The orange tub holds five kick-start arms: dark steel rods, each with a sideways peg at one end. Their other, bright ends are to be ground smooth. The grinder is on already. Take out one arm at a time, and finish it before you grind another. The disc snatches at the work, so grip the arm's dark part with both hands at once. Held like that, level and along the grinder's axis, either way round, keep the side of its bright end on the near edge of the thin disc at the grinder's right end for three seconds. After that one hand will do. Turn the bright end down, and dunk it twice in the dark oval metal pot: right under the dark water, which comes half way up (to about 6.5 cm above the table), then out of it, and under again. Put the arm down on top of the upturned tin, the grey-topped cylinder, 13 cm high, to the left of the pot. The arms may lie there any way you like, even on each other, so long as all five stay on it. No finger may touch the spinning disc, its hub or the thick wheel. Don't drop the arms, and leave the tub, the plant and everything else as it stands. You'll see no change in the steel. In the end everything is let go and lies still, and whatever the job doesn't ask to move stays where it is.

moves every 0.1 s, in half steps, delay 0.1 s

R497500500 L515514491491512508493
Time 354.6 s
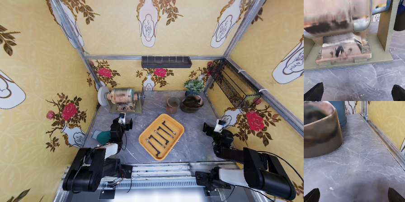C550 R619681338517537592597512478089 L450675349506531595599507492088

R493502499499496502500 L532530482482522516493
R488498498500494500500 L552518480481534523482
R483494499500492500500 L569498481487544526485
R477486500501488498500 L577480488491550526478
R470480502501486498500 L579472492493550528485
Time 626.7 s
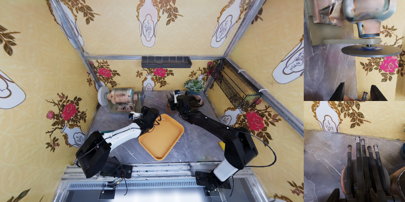C550 R545654376487549586599498516036 L488654358480539590501408540032

hold
hold
hold
hold
hold
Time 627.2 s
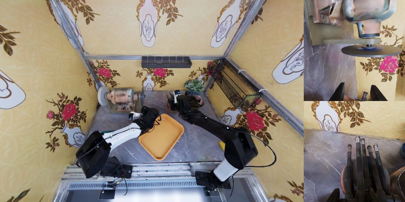C550 R545654376487549586599497516036 L488654358480539590501408540032

hold
hold
hold
hold
R498502506502500504490
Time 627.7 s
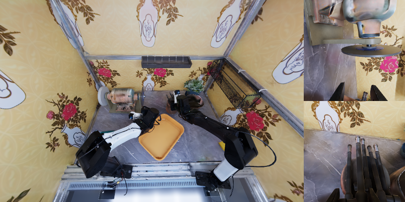C550 R545654376487549586599497516036 L488654358480539590501408540032

R493506512502498507490
R493522518502500507490
R494534521501500508490
R495538519501500508490
R497528513501498508490
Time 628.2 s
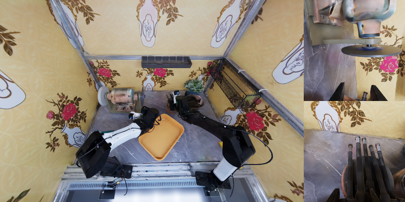C550 R544658378486549586599499516036 L488654358480539590501408540032

R498524509502498507490
R501526506
R502536504
R504544501
R507548498
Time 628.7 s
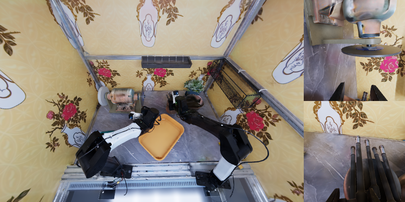C550 R543658380485547587599501517036 L488654358480539590501408540032

R507546495494500501490
R508540496
R507534498
R507532498
R508530496
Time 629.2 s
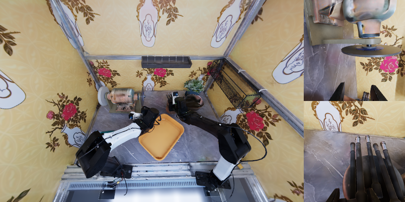C550 R543661379485547587599501517036 L488654358480539590501408540032

R508532496
R507532495
R508530496
R507526498
R506516499
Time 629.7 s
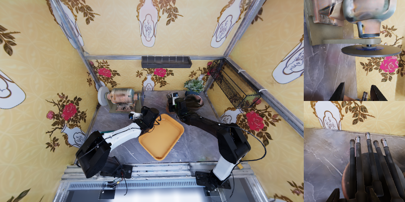C550 R544664379485549586599501517036 L488654358480539590501408540032

hold
hold
hold
hold
hold
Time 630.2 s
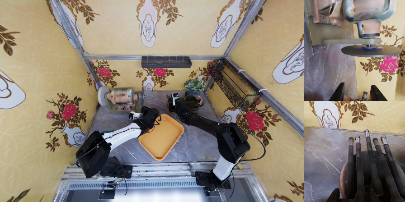C550 R544664379484548586599502517036 L488654358480539590501408540032

hold
hold
hold
hold
hold
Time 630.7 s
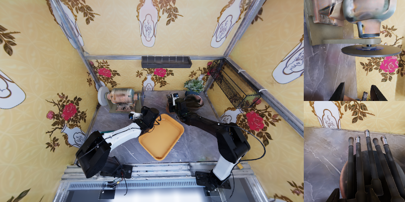C550 R544664379484548586599502517036 L488654358480539590501408540032

hold
hold
hold
hold
hold
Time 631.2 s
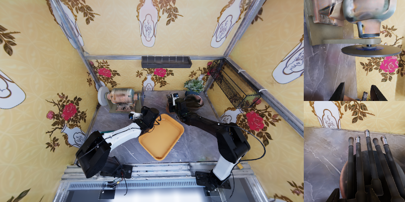C550 R544664379484548586599502517036 L488654358480539590501408540032

hold
hold
hold
hold
hold
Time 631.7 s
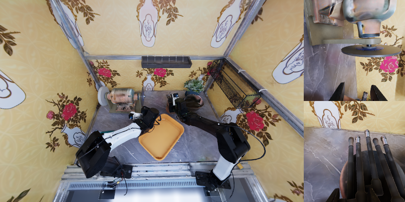C550 R544664379484548586599502517036 L488654358480539590501408540032

hold
hold
R498502499500500500514
R500502500498500499509
R498500499498500499508
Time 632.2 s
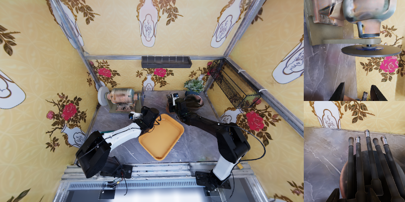C550 R544664379484548586599502517046 L488654358480539590501408540032

hold
hold
hold
hold
R503500497497500497500
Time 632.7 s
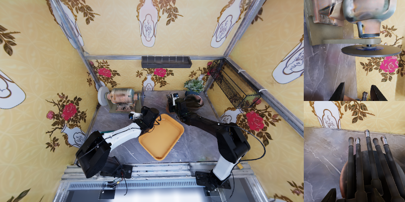C550 R544665379484549586599502517045 L488654358480539590501408540032

R505498494493500497500
R511480480491502495500
R512464466489502494500
R515422443494502498516
R517382431503502500516
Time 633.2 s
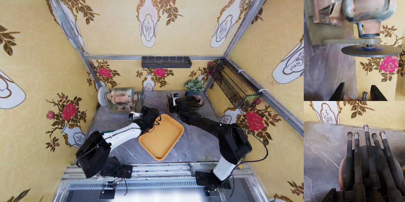C550 R546663375486554583599500516053 L488654358480539590501408540032

R509370435509500505517
R504386444511500506510
R504440467506502502505
R503478484
R501494493
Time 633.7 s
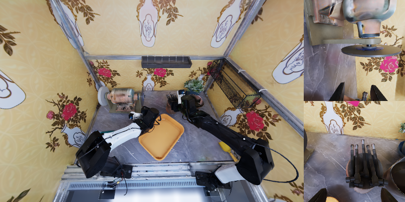C550 R547644366484549586599502517070 L488654358480539590501408540032

R501492496
R500490497
R498488499
R498488499
R500488500
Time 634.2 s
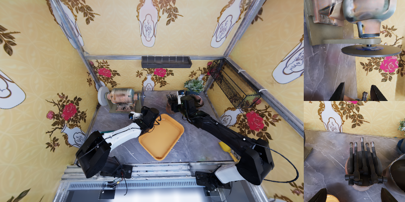C550 R547645366485550586599501516070 L488654358480539590501408540032

R500488500
R500488500
R499488502
R499492502
R499496502
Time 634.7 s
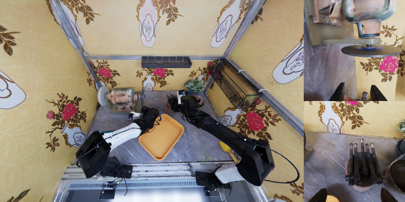C550 R547643366485548586599502516070 L488654358480539590501408540032

hold
hold
hold
hold
hold
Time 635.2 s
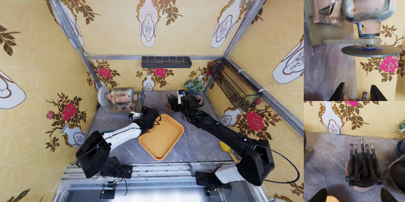C550 R547643366485548586599502516070 L488654358480539590501408540032

hold
hold
hold
hold
hold
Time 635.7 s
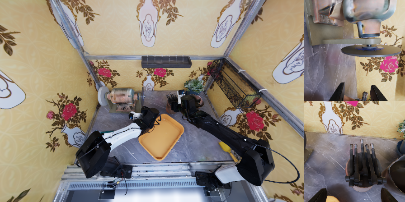C550 R547643366485548586599502516070 L488654358480539590501408540032

hold
hold
hold
hold
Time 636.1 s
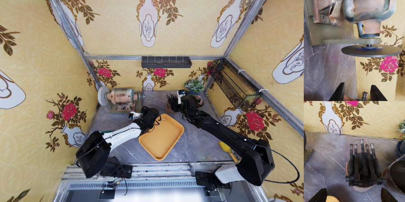C550 R547643366485548586599502516070 L488654358480539590501408540032

hold
hold
hold
hold
hold
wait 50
done
